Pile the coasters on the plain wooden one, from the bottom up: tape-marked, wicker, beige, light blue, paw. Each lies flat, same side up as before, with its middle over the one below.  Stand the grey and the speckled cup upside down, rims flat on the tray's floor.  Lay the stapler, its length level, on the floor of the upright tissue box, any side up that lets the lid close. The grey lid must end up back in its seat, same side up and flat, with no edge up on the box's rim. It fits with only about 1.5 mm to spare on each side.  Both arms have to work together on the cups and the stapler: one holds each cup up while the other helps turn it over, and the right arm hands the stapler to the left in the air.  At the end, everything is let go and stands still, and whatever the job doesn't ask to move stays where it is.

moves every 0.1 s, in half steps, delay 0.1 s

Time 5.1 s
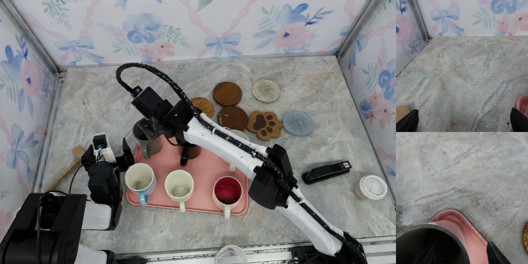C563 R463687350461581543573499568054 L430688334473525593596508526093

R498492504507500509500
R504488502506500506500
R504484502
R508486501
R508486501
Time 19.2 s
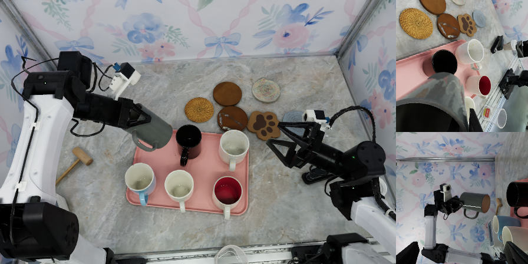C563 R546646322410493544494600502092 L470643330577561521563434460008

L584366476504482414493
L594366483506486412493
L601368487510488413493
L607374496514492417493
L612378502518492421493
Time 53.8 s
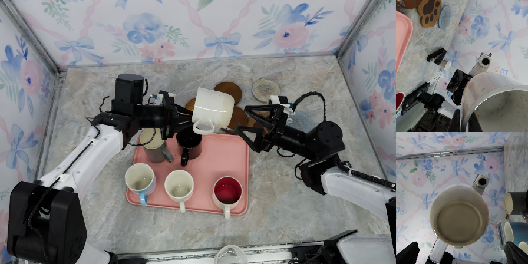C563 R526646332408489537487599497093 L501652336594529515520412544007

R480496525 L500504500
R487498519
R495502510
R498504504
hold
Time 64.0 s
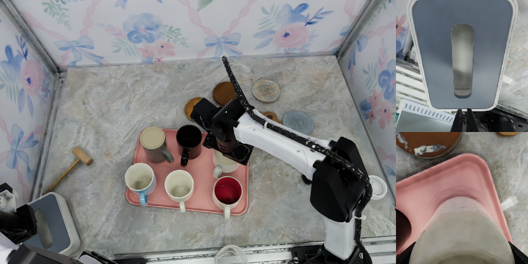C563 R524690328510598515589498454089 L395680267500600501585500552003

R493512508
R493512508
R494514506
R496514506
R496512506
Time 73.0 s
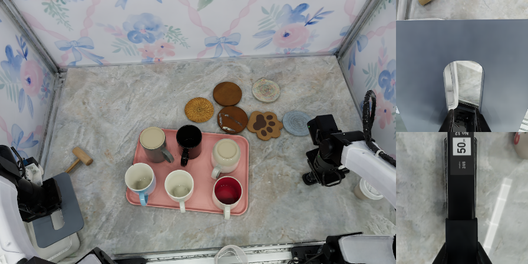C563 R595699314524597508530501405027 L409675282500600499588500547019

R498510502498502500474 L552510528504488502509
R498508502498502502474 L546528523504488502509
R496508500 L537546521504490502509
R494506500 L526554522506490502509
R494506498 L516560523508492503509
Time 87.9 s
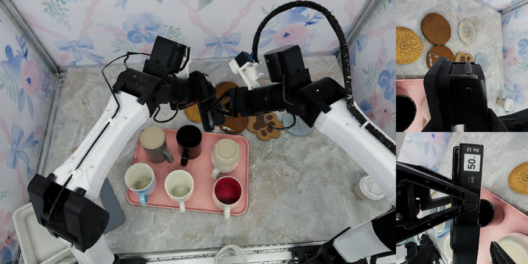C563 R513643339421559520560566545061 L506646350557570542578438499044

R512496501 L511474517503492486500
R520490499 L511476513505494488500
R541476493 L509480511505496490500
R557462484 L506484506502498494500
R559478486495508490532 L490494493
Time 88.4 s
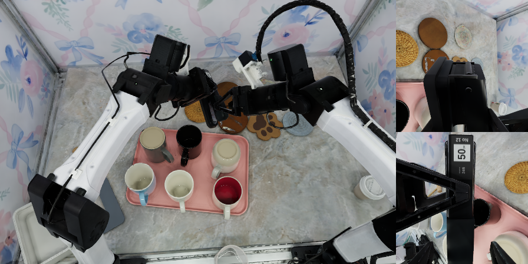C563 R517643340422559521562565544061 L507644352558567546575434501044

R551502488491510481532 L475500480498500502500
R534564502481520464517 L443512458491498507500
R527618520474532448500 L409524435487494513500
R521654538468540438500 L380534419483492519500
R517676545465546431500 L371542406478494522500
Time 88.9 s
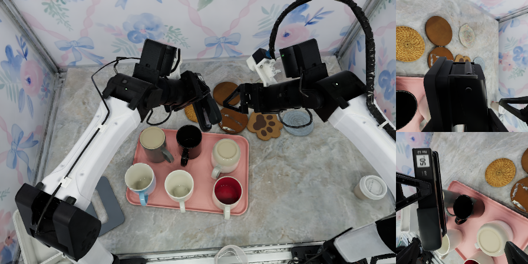C563 R524645341433570526574558535092 L500644348556569546575434506044

R522678550465550427500 L373550402476496524500
R529670548469552428500 L375560399472496526500
R531660544471552428500 L375568395470498526500
R535656539471552428500 L374570390468498526500
R536640527474544438500 L374570388466498526500
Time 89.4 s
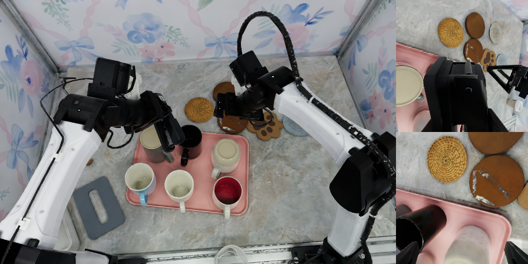C563 R523677352472594521596528505092 L475648335545578545580443518044

R539626511478538446500 L378568385464500525500
R541590493485526459500 L380568383464502525500
R533558486490516471500 L381572379462502525500
R525532484493510479500 L381572375460502523500
R521524484493506483500 L383572373458502523500
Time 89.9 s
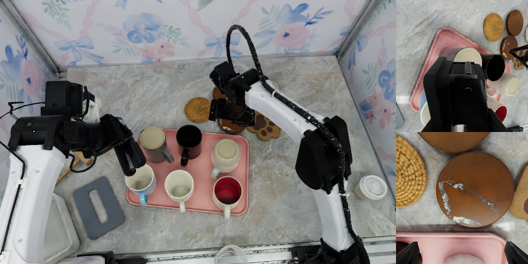C563 R525694357494599516599508487092 L449655321531586540584455531044

R519524481493506483500 L385570371456504521500
R517524481493504485500 L391570368456504521500
R517524481493504485500 L396568366457506519500
R517524481493504485500 L400566364455506517500
R515524481491502487500 L402564366455506515500
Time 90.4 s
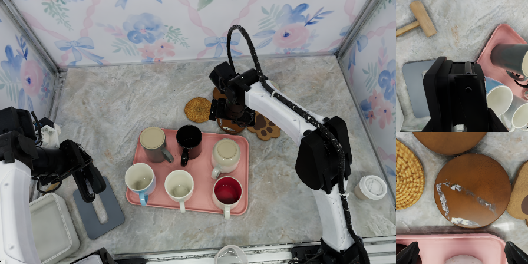C563 R526694357496599517599506486092 L423663306515594531586472543044

R515524483493502489500 L406564367453506511500
R511518489493502491500 L410566367451508508500
R506510494 L411568369452508504500
R502504496 L423570378454508503500
R498496502 L430568389456508501500
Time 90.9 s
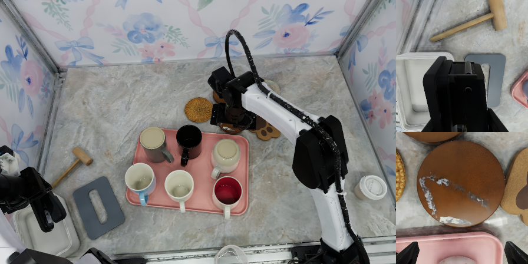C563 R528698354503599512599499484092 L397669288499598519584491553044

R496490506 L458570411462510497500
R496490506 L481572428469510492500
R496492506 L508564446473512488500
R496494504 L521554455475510484500
R498496502 L529542462477508484500
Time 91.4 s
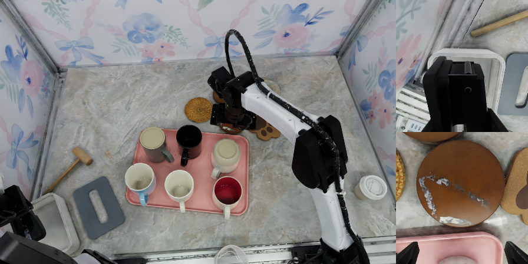C563 R528697354503599512599499484092 L385678280491599510584502554044

R498496502 L533536462479506482500
R498496502 L535532460477506480500
L537530461477506480500
L539530459478506478500
L539530459478506478500
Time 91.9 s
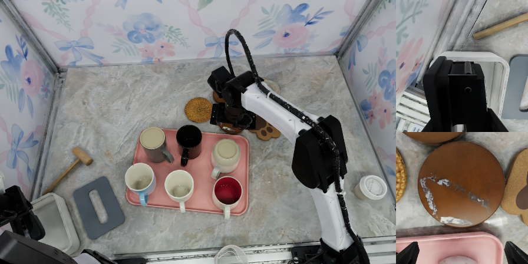C563 R528697355503599513599499484092 L384679280491599510585503553044

L539526463479504480500
L534518468483502483500
L526506476489500487500
L517502485495500492500
L511500491496500494500
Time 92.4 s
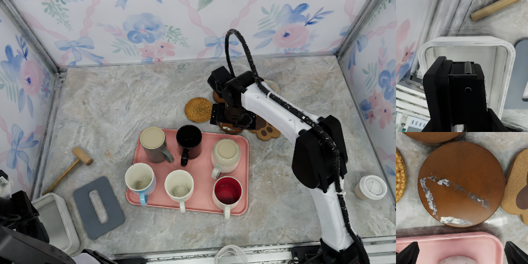C563 R528697355503599513599499484092 L388682276498600502586501551044

L506500496
hold
hold
hold
hold
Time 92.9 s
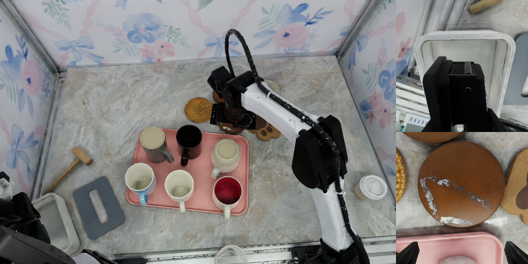C563 R528697355503599513599499484092 L389682275500600501586500551044

L500504502
L500506502
L502516500
L504526498
L502534500
L498534502
L492534505504500506500
L489534507504500506500
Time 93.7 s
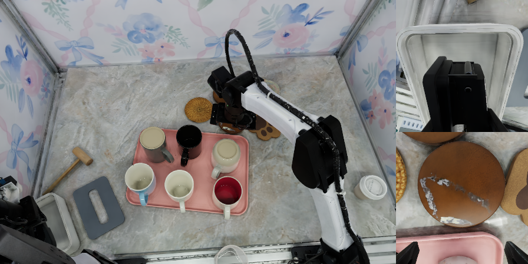C563 R528697355503599513599499484092 L391688273502600499586498551044

L489534507504500506500
L487536507504500506500
L489536507504500506500
L489536507504500504500
L492536505
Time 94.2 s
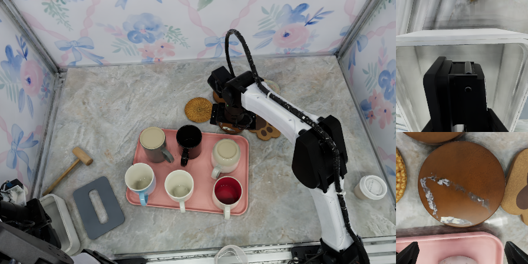C563 R528697355502599513599500484092 L391695273501600500586499551044

L489534507
L489532507504500506500
L489532507504500506500
L489532507504500506500
L489532507
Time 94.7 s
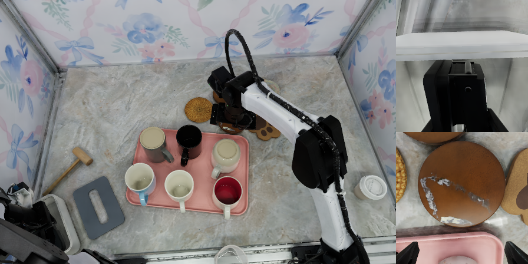C563 R528697355502599513599500484092 L391702273502600500586499551044

L489524507
L489518507
L489510507
L494508506
L496508504
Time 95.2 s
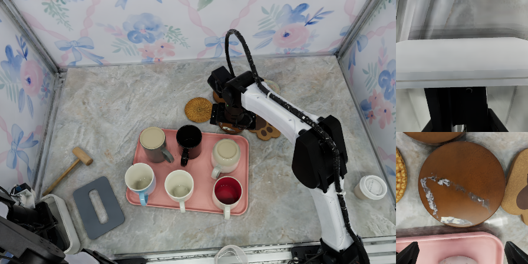C563 R528697355502599513599500484092 L390704274500600501586499551043

L498506502
L498506502
L498506502
L498506502
L498506502
L498506502500500500519
L498506502500500500519
L500504502500500500511
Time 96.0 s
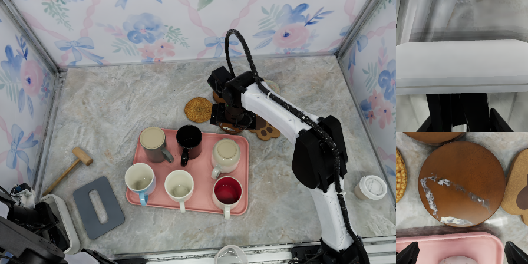C563 R528697355502599513599500484092 L390705274500600501586500551056

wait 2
L500496500
L500488500
L500478500
L500454500
L498432502
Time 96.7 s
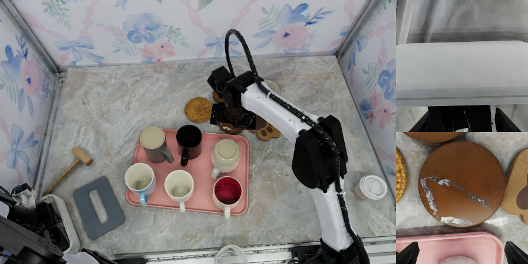C563 R528697355502599513599500484092 L390706274500600501586499551061

L496412502
L500406498
L515412483
L524416472
L533422460
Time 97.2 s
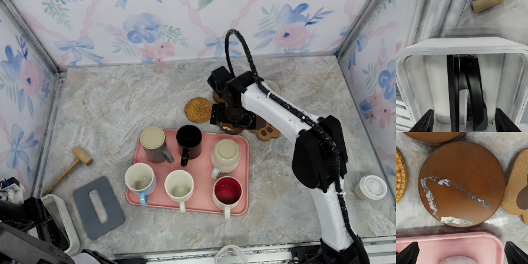C563 R528697355502599513599500484092 L389692274498600502586501551061

L533426454
L529440462
L524454470
L515470483
L509478491
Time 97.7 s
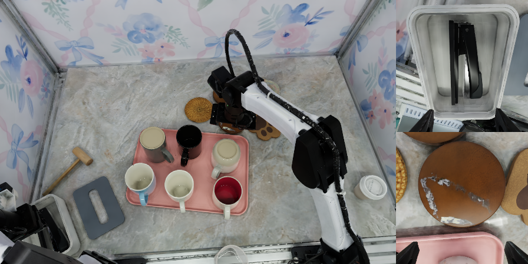C563 R528697355502599513599500484092 L394682268499600501586500552061

L502480496
L498480498
L496482500
L496482500
L496486500
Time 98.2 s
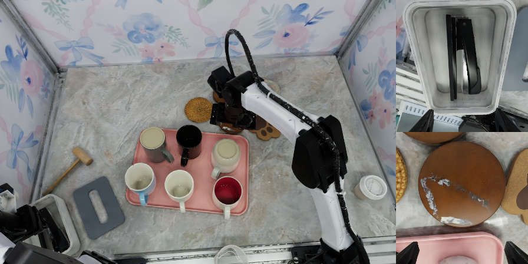C563 R528697355502599513599500484092 L394681267500600501586500551061

L500490500
L500496498
hold
hold
hold
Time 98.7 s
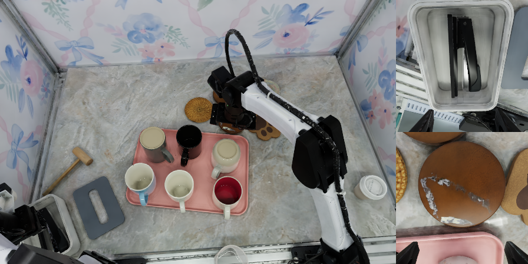C563 R528697355502599513599500484092 L394679267500600501586500551061

hold
L506502506500500500460
L513504509500500500460
L533508520500498500464
L550512530500498500484
L568518535498496498494
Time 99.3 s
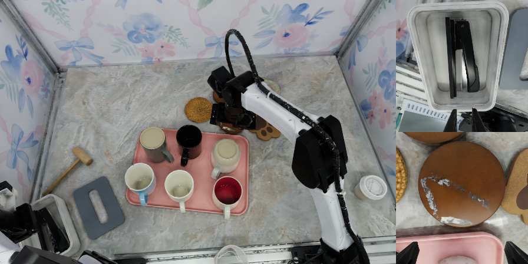C563 R528697355502599513599500484092 L396679268498600502587501549008

L574520535498494496500
L574520533498490496500
L574520532496488496500
L572526529496486496500
L572532529496486496500
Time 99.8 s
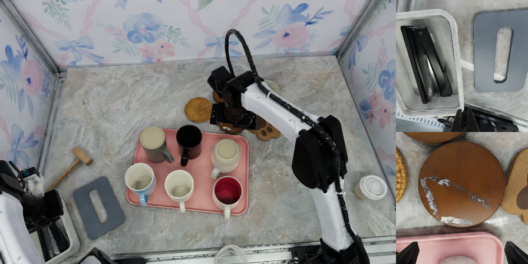C563 R528697355502599513599500484093 L409679277497600503589501546003

L566544527496484496500
L560548530498484498500
L552556530498484498500
L546560529500486500500
L532554522500486500500
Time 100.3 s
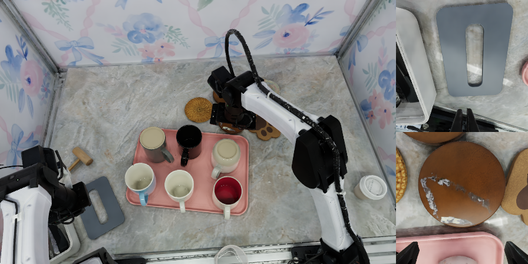C563 R528697355502599513599500484093 L422686283499600501589501546003

L523546518500488500500
L511532511500488500500
L508524505498492500500
L506520500498494500500
L506518496496496498500
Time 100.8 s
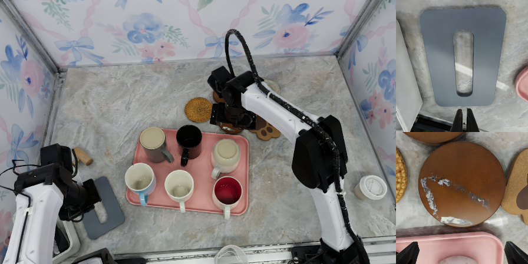C563 R528697355502599513599500484093 L425690286498600502587500550003

L506518494496496498500
L506518494494496498500
L506516494
L504510498
L502504498
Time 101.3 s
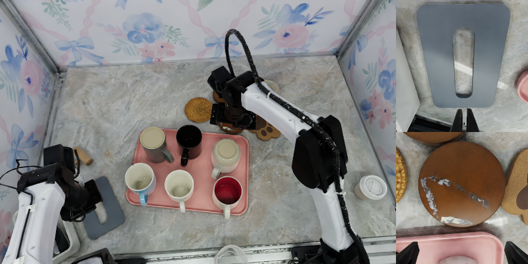C563 R528697355502599513599500484093 L426692285499600500586501551003

hold
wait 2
L500506502
L498510504
L493524510
L489536515
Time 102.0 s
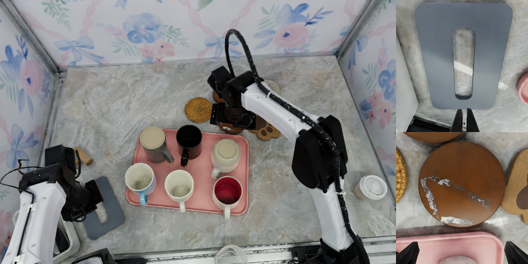C563 R528697355502599513599500484093 L426693286499600500586501552003

L487542519
L484544523
L486538521506502502500
L487534519506502502500
L489522513506502502500
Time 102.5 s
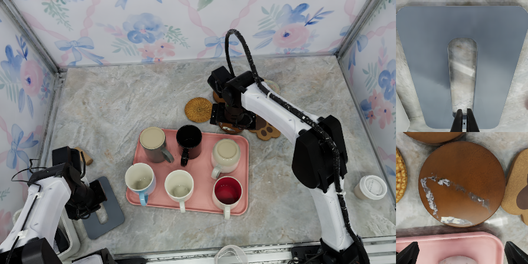C563 R528697355502599513599500484093 L425703288500600498586501552003

L489514511506502502500
L491506507
L492504503
L492502501
L492500501
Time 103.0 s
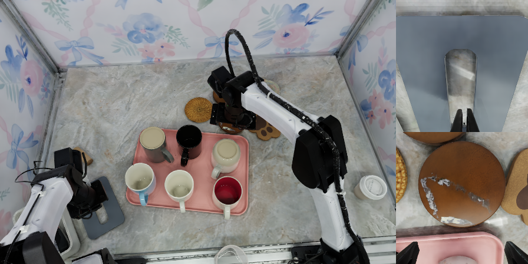C563 R528697355502599513599500484093 L425704289499600501586500552003

L494502500
L494504500
L494508500
L496512500
L496516500
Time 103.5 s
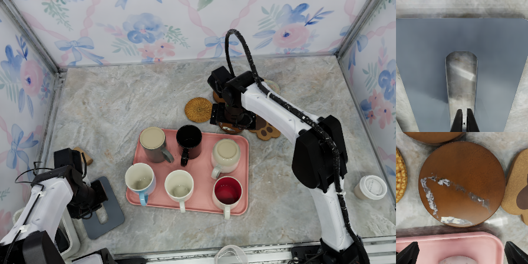C563 R528697355502599513599500484093 L424705289499600501586500552003

L496518500
L496518500
L494516502
L494512504
L494510504
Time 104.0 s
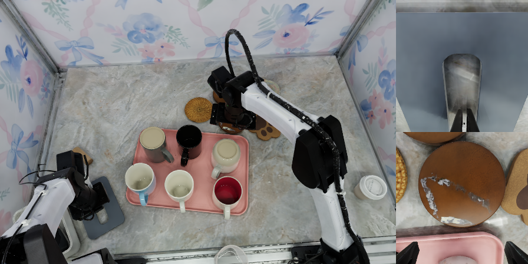C563 R528697355502599513599500484093 L424709289499600500586500552003

L496506502
L496504502
L496504502
L496504502
L496504502
L496504502
L496504502
L496504502
L496502502
L496500502
L496498502
L496496502
L496496502
L496496502
L496496502500502500526
L496496502500502500526
